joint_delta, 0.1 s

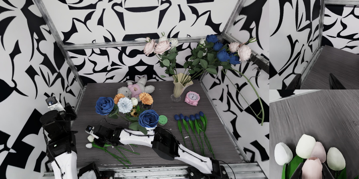R joints 72 152 126 -18 2 2, 220 335 41, 27 67 -69, 93 -37 1, 23. L joints 27 43 45 -13 0 0, 278 437 326, 88 41 -23, 43 -90 0, 41. Camera -75 68 824, 67 0 -74, -4 -100 -3

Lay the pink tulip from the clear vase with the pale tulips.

R500523511496503503520 L500500500500500500499
